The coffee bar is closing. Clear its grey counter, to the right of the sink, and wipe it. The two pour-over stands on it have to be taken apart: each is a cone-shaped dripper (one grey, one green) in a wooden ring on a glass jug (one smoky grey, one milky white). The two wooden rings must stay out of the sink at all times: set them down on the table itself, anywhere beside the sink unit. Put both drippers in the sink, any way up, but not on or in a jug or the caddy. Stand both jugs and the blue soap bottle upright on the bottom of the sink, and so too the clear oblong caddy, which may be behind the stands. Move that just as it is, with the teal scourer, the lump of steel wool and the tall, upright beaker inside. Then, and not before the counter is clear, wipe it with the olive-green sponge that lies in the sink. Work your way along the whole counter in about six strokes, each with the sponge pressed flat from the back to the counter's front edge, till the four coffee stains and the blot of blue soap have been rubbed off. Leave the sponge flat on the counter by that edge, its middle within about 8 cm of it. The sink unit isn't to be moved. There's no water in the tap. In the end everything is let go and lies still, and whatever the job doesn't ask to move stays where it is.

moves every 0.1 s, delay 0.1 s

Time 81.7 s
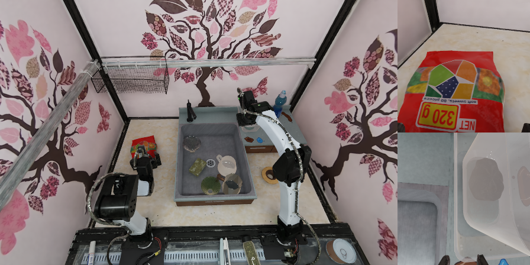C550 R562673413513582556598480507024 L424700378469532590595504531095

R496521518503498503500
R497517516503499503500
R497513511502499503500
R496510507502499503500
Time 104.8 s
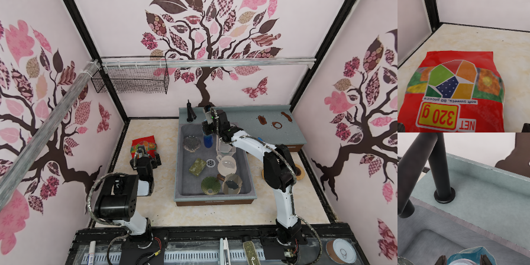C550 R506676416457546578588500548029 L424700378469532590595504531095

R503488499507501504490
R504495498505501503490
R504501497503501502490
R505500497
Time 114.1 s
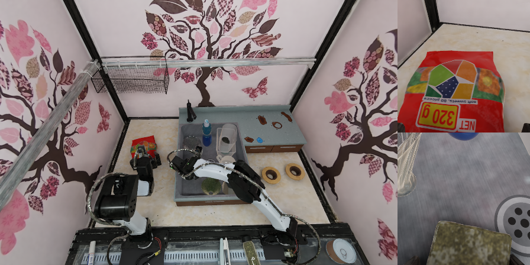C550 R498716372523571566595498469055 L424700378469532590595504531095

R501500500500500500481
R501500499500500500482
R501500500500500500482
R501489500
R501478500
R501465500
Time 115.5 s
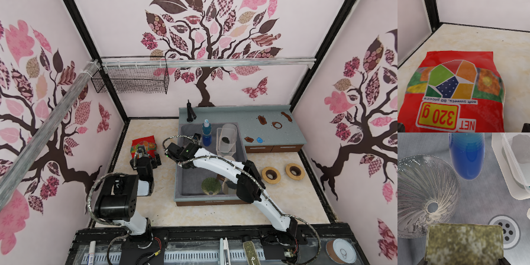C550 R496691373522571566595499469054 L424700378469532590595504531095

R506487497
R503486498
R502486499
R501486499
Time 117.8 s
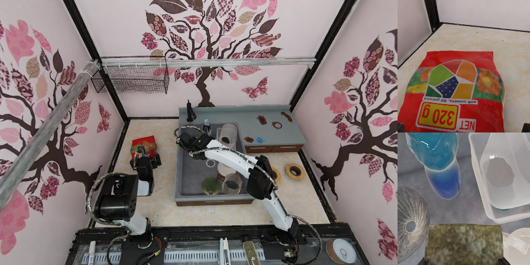C550 R514681382523573565595497470054 L424700378469532590595504531095

R546466547502492501490
R543479549501492500490
R543492551500491499490
R544496554500491500490
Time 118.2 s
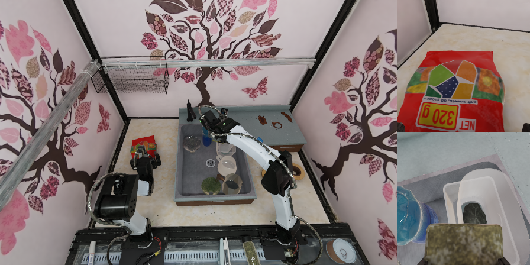C550 R532671398521572566596498471054 L424700378469532590595504531095

R543498556501491501490
R541500559502491501490
R537504563503490502490
R534510567503489502490
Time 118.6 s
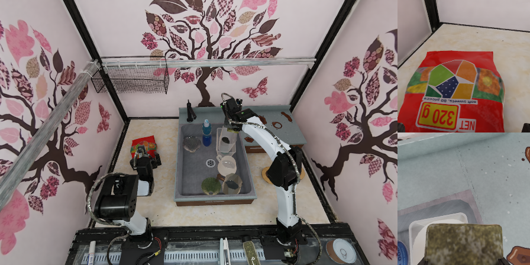C550 R552670415520573566596498473054 L424700378469532590595504531095

R532523567502488501490
R531530566501487500490
R524539563501486501490
R517544561502486501490
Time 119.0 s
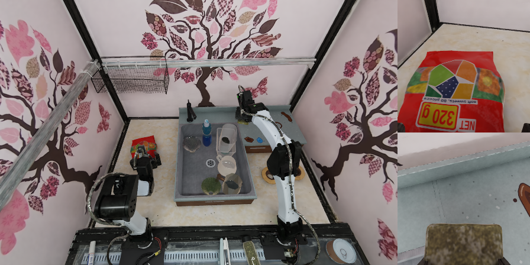C550 R568678433516574566598498478054 L424700378469532590595504531095

R503543549503488501490
R494539539504490501490
R486529528504492502490
R484518525506493502490
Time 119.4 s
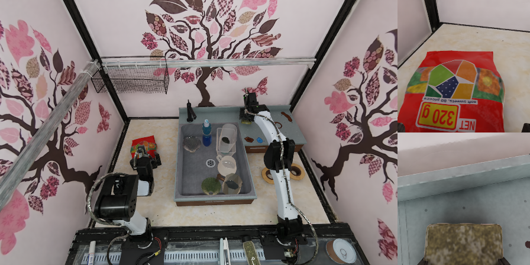C550 R573692443512576564599497485054 L424700378469532590595504531095

R487507521506495502490
R489508516504496502490
R490507512504497502490
R492508508502497501490
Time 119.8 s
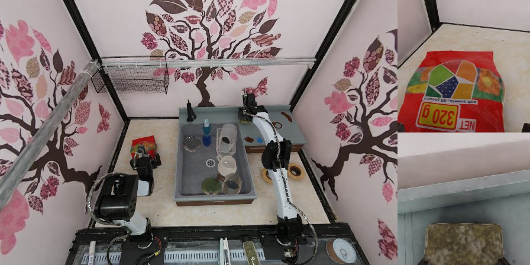C550 R571692447510573568599499487054 L424700378469532590595504531095

R492509507502498501490
R492507507502498501490
R493507507
R493508505
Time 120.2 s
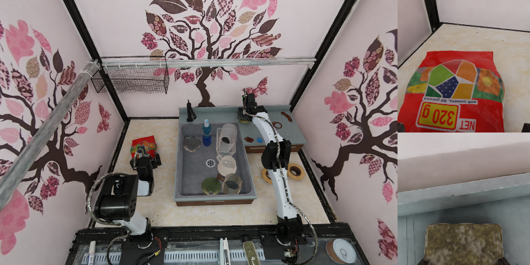C550 R571692448509572568599499487054 L424700378469532590595504531095

R494506503
R495506501
R497506499
R499506499
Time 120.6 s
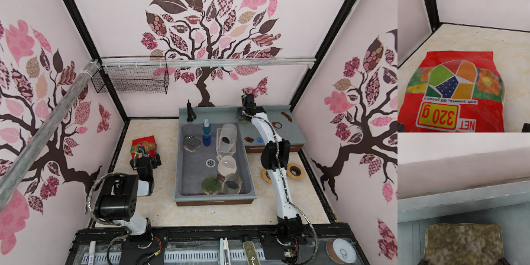C550 R570692449508571570599500488054 L424700378469532590595504531095

R500505498
R500505498
R500505498
R500505498
R500504498
R500503498
R500503498
R500503498
R500503498
R500503498
R500503498
R500503498
R500503498
R500502498
R500502498
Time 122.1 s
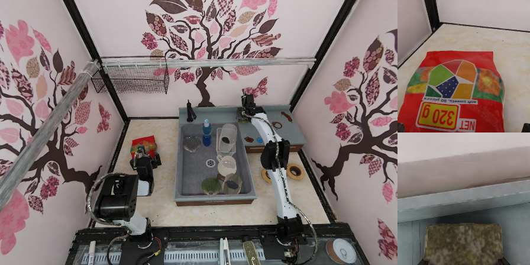C550 R569693449508571570599500488053 L424700378469532590595504531095

R501502498
R500502498
R500502498
R501502498
R501502498
R500501498
R501501498
R501501499
R501501485
R502502471
R502502456
R501503451
R500505452
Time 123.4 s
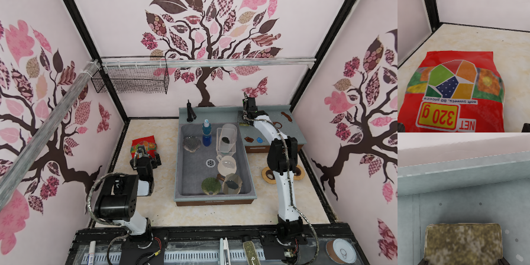C550 R570692438508571571599500489053 L424700378469532590595504531095

R502504452
R503504450
R504505449
R504505448498502500490
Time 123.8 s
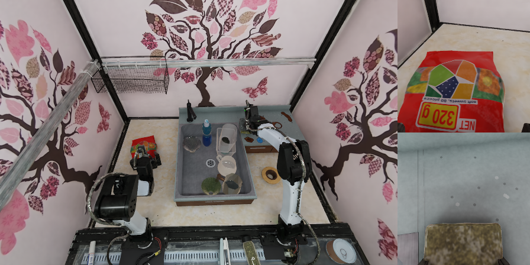C550 R570692423507570571600500491053 L424700378469532590595504531095

R504505448497502500490
R504505451497502500490
R504505454497502500490
R506490478497502500490
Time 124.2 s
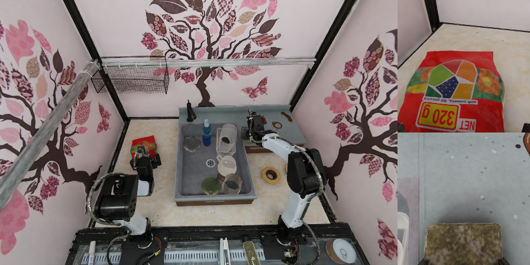C550 R570692408506570571600500491053 L424700378469532590595504531095

R509476500497502500490
R516473536498502500490
R523471565
R530472589505502500490
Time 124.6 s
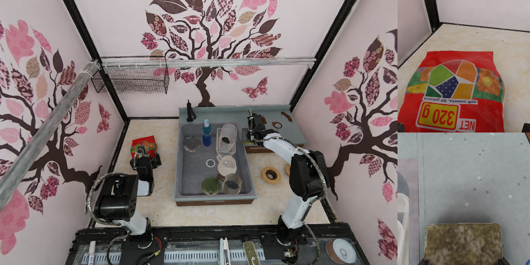C550 R572691411507576565600499491053 L424700378469532590595504531095

R533474595507502500490
R529480588507500500490
R525486580507499500490
R520497558506499499490
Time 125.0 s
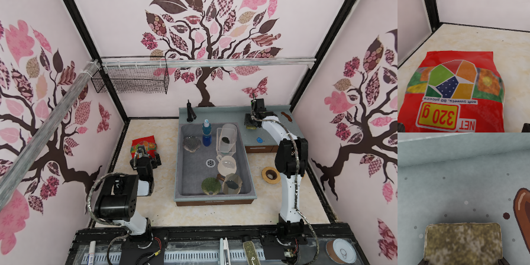C550 R580692440507575566599500489053 L424700378469532590595504531095

R516507540505499499490
R512507504
R510505482
R510502464
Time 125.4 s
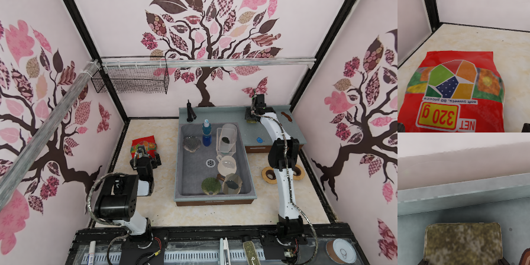C550 R582693447507570571599500490053 L424700378469532590595504531095

R511501453
R510504450
R510505450
R509504449
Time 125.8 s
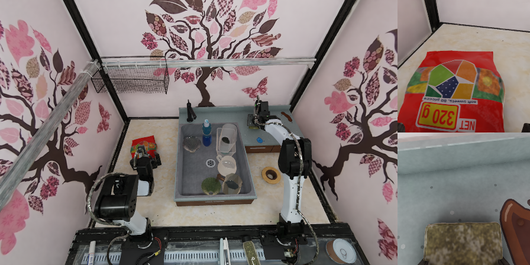C550 R583692432507570571600500491053 L424700378469532590595504531095

R509505448497502500490
R509505447497502500490
R509505447497502500490
R508505449497502500490
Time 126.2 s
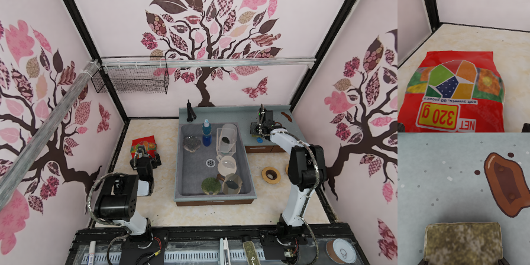C550 R585692415507570571600500491053 L424700378469532590595504531095

R507505453497502500490
R508490478497502500490
R510476500497502500490
R517473536
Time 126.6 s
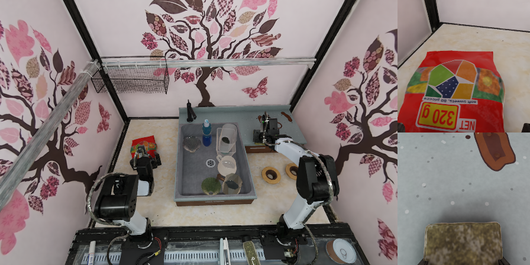C550 R586692405507572569600500491053 L424700378469532590595504531095

R523471565
R530472588505502500490
R533473594507501499490
R530480587507500499490
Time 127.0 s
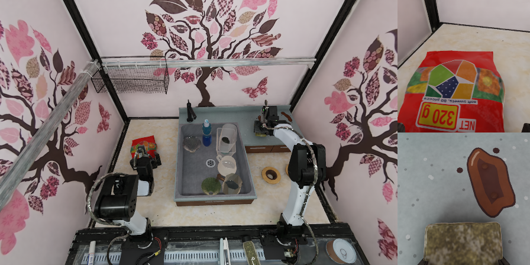C550 R592692427507576564599500489053 L424700378469532590595504531095

R527486579507500499490
R521497557506500499490
R517507539505500499490
R512506504
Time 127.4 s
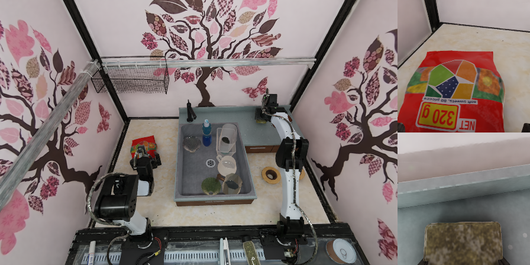C550 R597693449507573568599501489053 L424700378469532590595504531095

R511505481
R511503463
R511501451
R512504448
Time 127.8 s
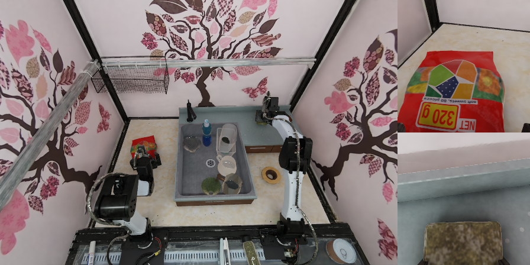C550 R597693440507570571600500491053 L424700378469532590595504531095

R512505449497502499490
R512504448497502500490
R512505447497502500490
R511505445497502500490
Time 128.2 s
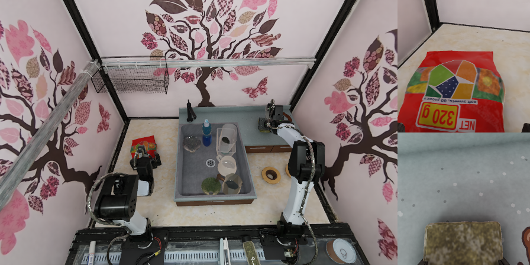C550 R598693424506570571600500491053 L424700378469532590595504531095

R511505445497502500490
R510505449497502500490
R510504452497502500490
R509504468497502499490
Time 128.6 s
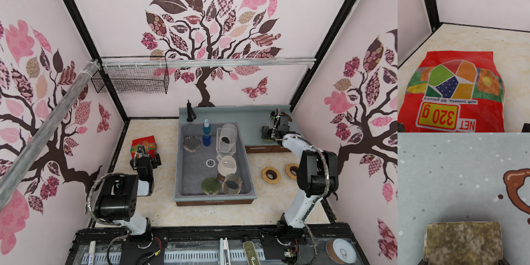C550 R599693409506570572600500491053 L424700378469532590595504531095

R509504481497502499490
R508504492497502499490
R508503494497502500490
R508501495498502499490
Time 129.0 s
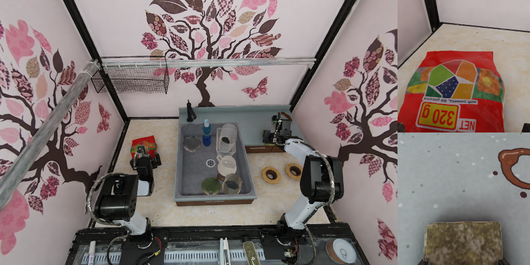C550 R599693405506570571600500491053 L424700378469532590595504531095

R508501496498502499490
R507501496
R507500496
R507500496
